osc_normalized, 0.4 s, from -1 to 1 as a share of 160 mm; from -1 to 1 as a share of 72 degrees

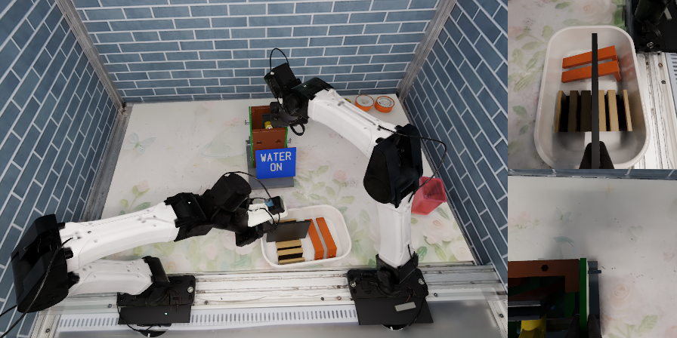R 453 -64 191, 57 2 -82, 3 -100 -1, 5. L 115 2 143, 6 -73 -68, -100 -8 0, 5. Camera -179 35 836, 57 0 -82, -3 -100 -2

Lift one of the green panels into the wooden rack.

[0.000, 0.000, 0.000, 0.000, 0.000, 0.000, 1.00, -0.004, 0.009, -0.043, -0.003, -0.001, 0.000, 1.00]
